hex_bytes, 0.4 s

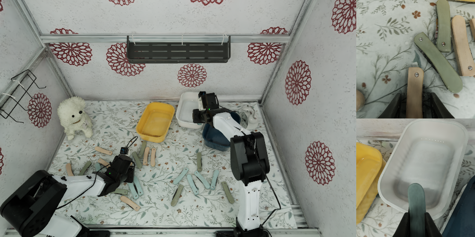R 97 771 663, -25 74 63, 97 17 18, 23. L -240 879 423, 5 78 63, 100 1 -10, 37. Camera 893, 0 77 64, 100 0 0

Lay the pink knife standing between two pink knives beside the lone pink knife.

9DF6C3C0D80E8368FEFFF800800800800800800993
